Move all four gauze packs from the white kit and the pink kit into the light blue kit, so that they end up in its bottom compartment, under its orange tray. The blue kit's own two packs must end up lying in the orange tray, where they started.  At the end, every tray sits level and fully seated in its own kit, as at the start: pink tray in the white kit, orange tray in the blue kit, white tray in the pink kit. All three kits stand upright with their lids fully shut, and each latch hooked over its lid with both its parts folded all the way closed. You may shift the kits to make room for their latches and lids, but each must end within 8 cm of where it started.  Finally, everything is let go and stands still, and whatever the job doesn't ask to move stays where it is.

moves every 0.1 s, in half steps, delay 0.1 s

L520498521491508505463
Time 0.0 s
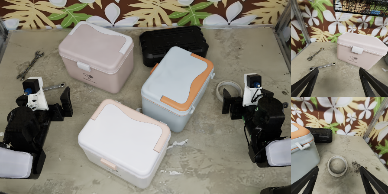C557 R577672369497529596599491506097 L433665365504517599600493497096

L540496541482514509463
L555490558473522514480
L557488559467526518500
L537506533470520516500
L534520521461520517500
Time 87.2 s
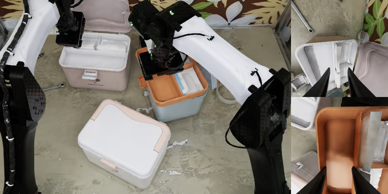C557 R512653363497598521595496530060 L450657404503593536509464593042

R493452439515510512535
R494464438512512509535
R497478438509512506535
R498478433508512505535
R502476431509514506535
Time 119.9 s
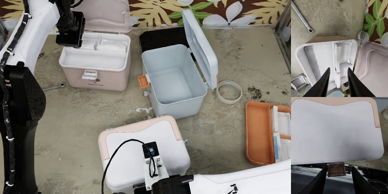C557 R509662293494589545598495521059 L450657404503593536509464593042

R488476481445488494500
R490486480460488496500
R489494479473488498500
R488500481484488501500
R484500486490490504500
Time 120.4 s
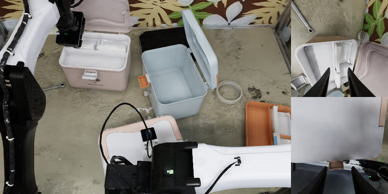C557 R510659292499597526597495523059 L450657404503593536509464593042

R482496490494492506500
R481496493494494506500
R481494495495496508500
R485496498497498507500
R488498500
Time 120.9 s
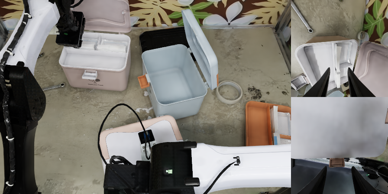C557 R510659291497597522596497526059 L450657404503593536509464593042

R491498501
R494498501
R496498500
hold
hold
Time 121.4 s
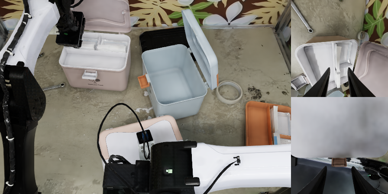C557 R508659291496597522596498527059 L450657404503593536509464593042

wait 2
R500506507502500499489
R496510512502500499489
R497516511502500499494
R499522510
R503526505
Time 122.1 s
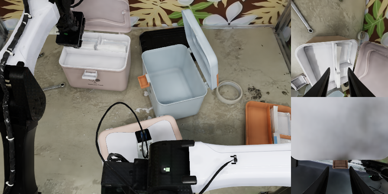C557 R507660292495597522597499526049 L450657404503593536509464593042

R507530503
R508524505
R508524505
R508526505
R509526504
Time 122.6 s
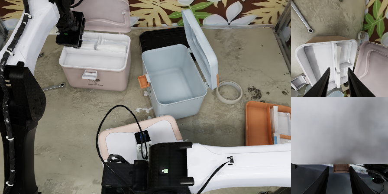C557 R507663292494597522597500526049 L450657404503593536509464593042

R507518503
R507512503
R508510505
R509510506
R508510509
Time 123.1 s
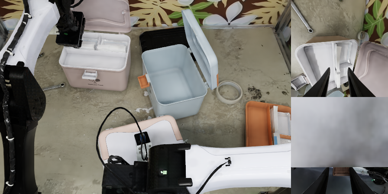C557 R507664292494597522597500526049 L450657404503593536509464593042

R507508512
R505508509
R506508506
R506506501
R506506501
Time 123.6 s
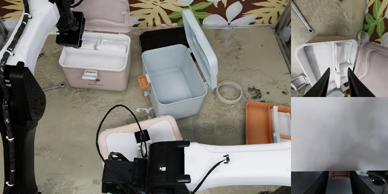C557 R507665294495597522597499526049 L450657404503593536509464593042

R506506501
R506506501
R506506501
R506504501
R504502502
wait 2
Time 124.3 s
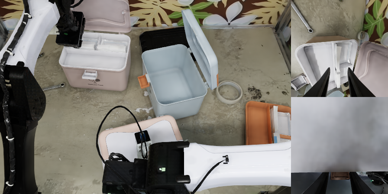C557 R507665294496597522596498527049 L450657404503593536509464593042

R501500502500500500477
R501500502500500500477
R501500502500500500488
hold
hold
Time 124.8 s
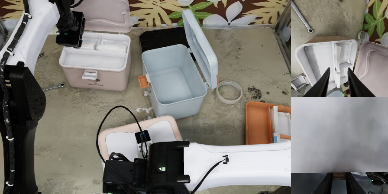C557 R508665294496597523596498527030 L450657404503593536509464593042

hold
R500500500501500502506
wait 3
R502488503504500500500
R505478504509502499500
R504468507513502502500
R505456511518502503500
R503438517526502505500
R504422521530502507500
R501408528534502510500
R499402533537504510500
R498400539538504512500
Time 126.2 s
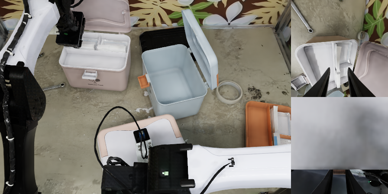C557 R507658295494595532596496528031 L450657404503593536509464593042

R498400543540504511500
R497404544535504511500
R495406545532504513500
R493410549526504512500
R490412553522504510500
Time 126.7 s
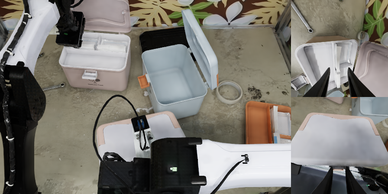C557 R505647300490589544596497528031 L450657404503593536509464593042

R490416556520502509500
R488424557518502506500
R492448540515500502500
R495464526514500501500
R499476517512498500500
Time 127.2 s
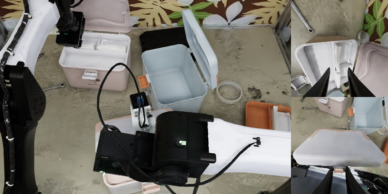C557 R503637307487587548597500526030 L450657404503593536509464593042

R498478513512500500500
R498478513512498500500
R498478513512500500500
R500480512509500499500
R501484509507500500500
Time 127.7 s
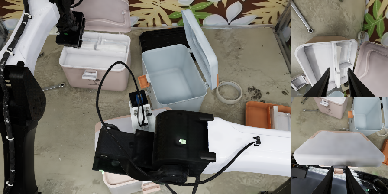C557 R502636308487585550596499526030 L450657404503593536509464593042

R503490505
R506494501
R504496500
R503498498
R503500498
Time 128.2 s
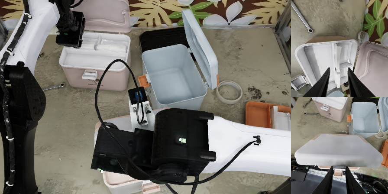C557 R503635309487584553597498526030 L450657404503593536509464593042

R503500498
R502500496
R502500496
R502500496
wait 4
R497492511
R492484526
R490476537
R486476542
R478482544
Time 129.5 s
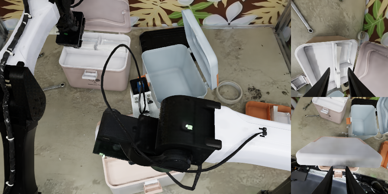C557 R503630313486584552597500526031 L450657404503593536509464593042

R473488545
R477498531
R477500528
R479498527
R476498529
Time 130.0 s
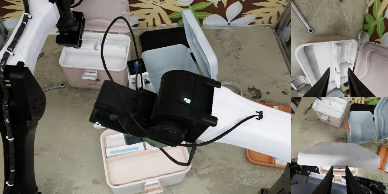C557 R502627320487585552596499526030 L450657404503593536509464593042

R477502524
R478504521
R478504521
R479502523
R478502525
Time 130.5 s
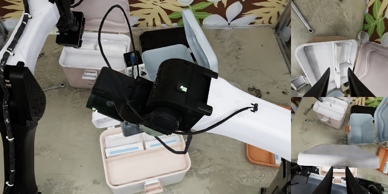C557 R501626323487585551596498527030 L450657404503593536509464593042

R478502525
R477504524
R478506518
R480506513
R480506510
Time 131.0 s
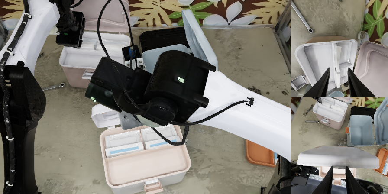C557 R500625325488585551596498527030 L450657404503593536509464593042

R480506510
R480506510
R482506509
R484504508
R485504507
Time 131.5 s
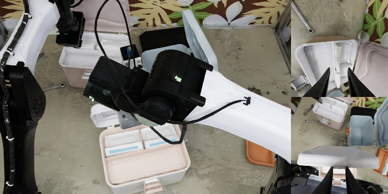C557 R499626326488585551596497528030 L450657404503593536509464593042

R487504506
R488504503
R491502501
R494502501
R497502499
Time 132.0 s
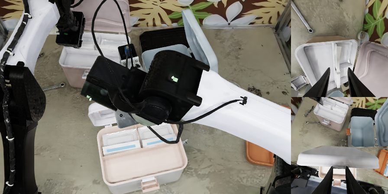C557 R498626327487584552596498527030 L450657404503593536509464593042

hold
hold
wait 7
R499502498500500500514
R499502498500500500512
R502502496499500498508
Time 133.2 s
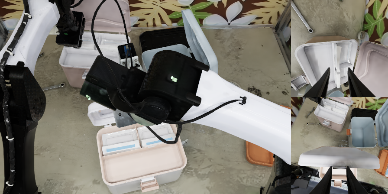C557 R496625327485584553597501526042 L450657404503593536509464593042

R511506495497498492500
R513506494497498492500
R513506494497498492500
R511506495497498492500
R511506495497498492500
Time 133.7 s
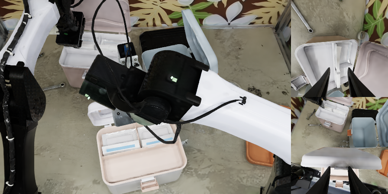C557 R497626327486584553597500526042 L450657404503593536509464593042

R508504497
R503502498
R502482487
R501464476
R501466464502486496500
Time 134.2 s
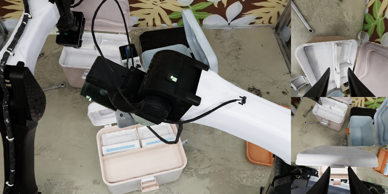C557 R498625326488585552596497526042 L450657404503593536509464593042

R505480455503474489500
R509500454503466482500
R513500459502460480500
R510498463503456482500
R508496464502452485500
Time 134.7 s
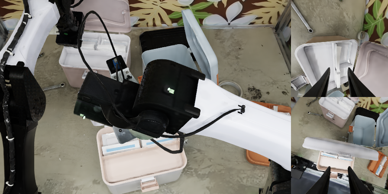C557 R498626319489586549589486544042 L450657404503593536509464593042

R505500466501450483500
R499502468501450486500
R491506470501450486500
R489508471499450487500
R486510473499448487500
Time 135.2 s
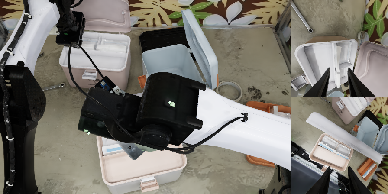C557 R500630314491589545569473567042 L450657404503593536509464593042

R484510474497448488500
R483514476497448488500
R481516477497450488500
R479522478497450488500
R477524479496448486500
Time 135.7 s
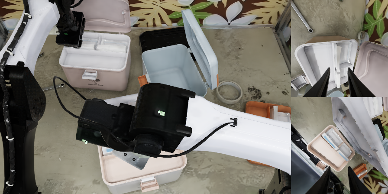C557 R499636311492591540543467584042 L450657404503593536509464593042

R473530484496448486500
R470536486495448484500
R465546489494448483500
R463556493493450481500
R462558503493452481500
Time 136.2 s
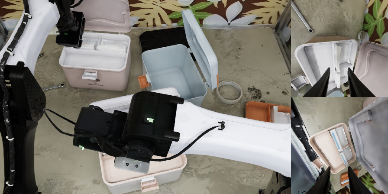C557 R496644309494593535511466593042 L450657404503593536509464593042

R465554508495458484500
R467544511495464489500
R474528507497474495500
R476522508496478498500
R479520508494482499500
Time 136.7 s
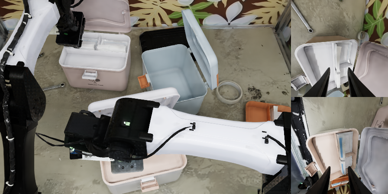C557 R493651311496594533489467594042 L450657404503593536509464593042

R480522510494486499500
R482522509496488498500
R481520507497488499500
R481518507496488500500
R482518509496490500500
